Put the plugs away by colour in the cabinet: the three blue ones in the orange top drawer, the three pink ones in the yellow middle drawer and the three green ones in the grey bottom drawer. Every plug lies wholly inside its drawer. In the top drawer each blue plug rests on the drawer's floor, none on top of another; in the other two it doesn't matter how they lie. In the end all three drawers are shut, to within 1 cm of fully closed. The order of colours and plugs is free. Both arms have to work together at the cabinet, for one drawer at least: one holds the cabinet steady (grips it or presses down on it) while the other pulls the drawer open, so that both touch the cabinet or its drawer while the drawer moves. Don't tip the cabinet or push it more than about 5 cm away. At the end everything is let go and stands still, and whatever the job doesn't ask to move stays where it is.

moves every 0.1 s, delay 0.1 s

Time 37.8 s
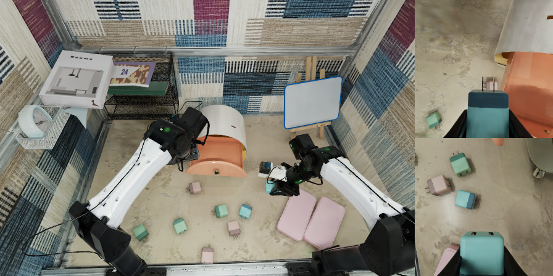C550 R557688347452587505519504598041 L479657362491588546598499521041

R496492499499495498490 L544495508494513493490
R496492501500496499490 L545495510496512494490
R496492500500496499490 L546500512498513496490
R496493500500496499490 L544504512499513497490
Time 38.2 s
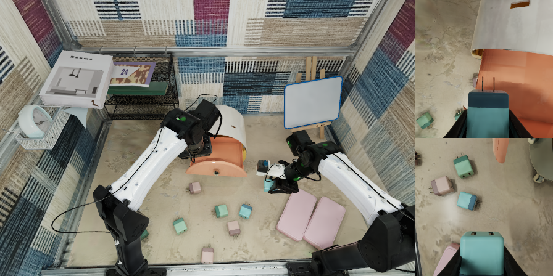C550 R556686347453588503515505599041 L491659366498592539599498511041

R496493501500496499490 L540502513501513497490
R496494501500496499490 L536499518507512499490
R496494501500496499490 L530495521511510500490
R497494500500497499490 L526491523514509500490
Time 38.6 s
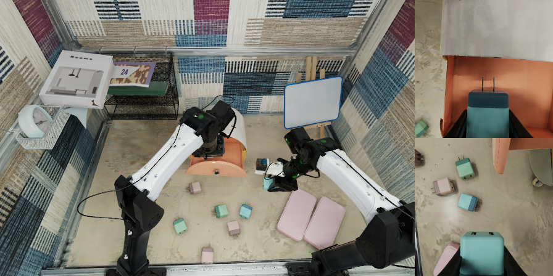C550 R554684348454589502512504599041 L501664369499593536600502498041

R498496499 L520486523514506498490
R498496499501498500490 L518488522514505498490
R497496500 L517490521514504497490
R497495501501497500490 L518493519513505498490
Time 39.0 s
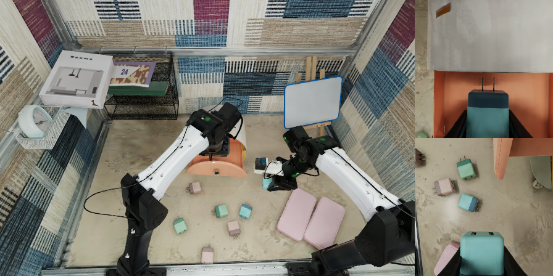C550 R554683348454589501511504599041 L505664373499590543600505493041

R497495501 L515493515511504497490
R498496501 L512490513509503496490
R498497500 L509491511508502496490
R498497500 L507492509507501496490
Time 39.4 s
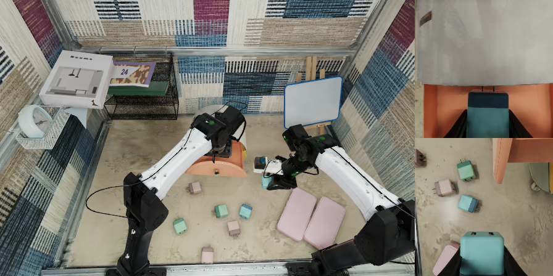C550 R553682349454589501510504599041 L506667374498589545599507490041

R497497500 L506493508506501496490
R498497500 L507489508507501496490
R498497500 L507484509508501495490
R499498501 L507482509508501494490
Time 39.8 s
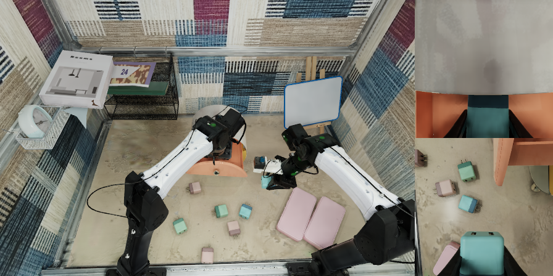C550 R553682349454589501509504600041 L506671375497589545599509490041

R499498500 L507481508507501494490
L507480507507501494490
L506479507507501494490
L506480506507501495490
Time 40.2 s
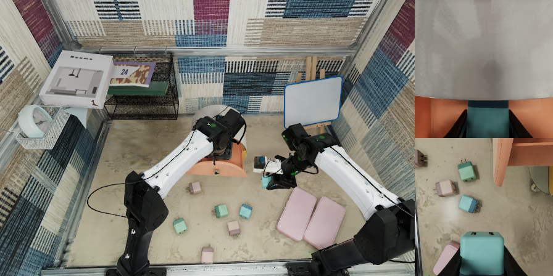C550 R553682349454589501509504600041 L507671375497589546599508490041

L504482505506500495490
L503486503504500496490
L502491502502500498490
L502497501
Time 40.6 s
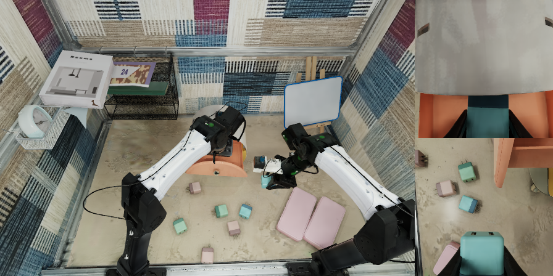C550 R553681349454589501509504600041 L508667376501587550599505490041

hold
L500505499
L499505499
L500505499
L500505498
L500505499
L499505499
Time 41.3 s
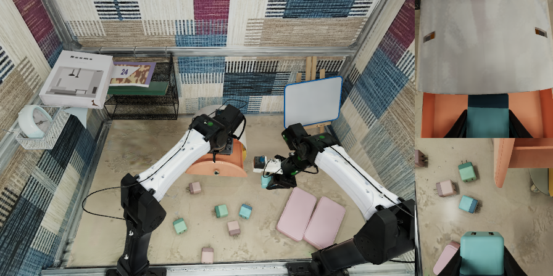C550 R553681349454589501508504600041 L508665377502586551599504490041

L500505500
L500504500
L500504500
L500504501
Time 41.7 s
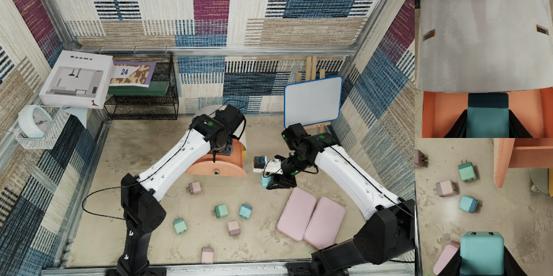C550 R553681349454589501508504600041 L508665376501586551599504490041

L501503501
L500503500
L500501500
hold
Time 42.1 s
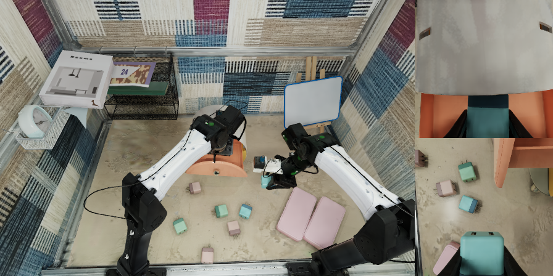C550 R553681349454589501508504600041 L508666377501587550599505490041

hold
L501503502501500499490
L503506503502500498490
L503511504
L502510503
L502505503503500498490
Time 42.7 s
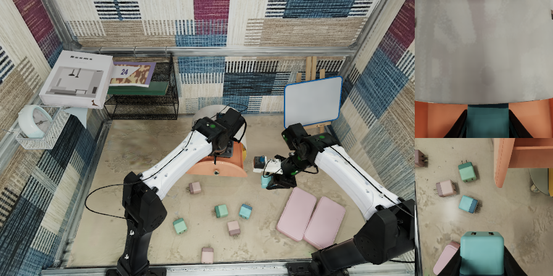C550 R553681349454589501508504600041 L508671377500587549599506489041

L501499503503499497490
L500497502503499497490
L499497501503500498490
L498500500
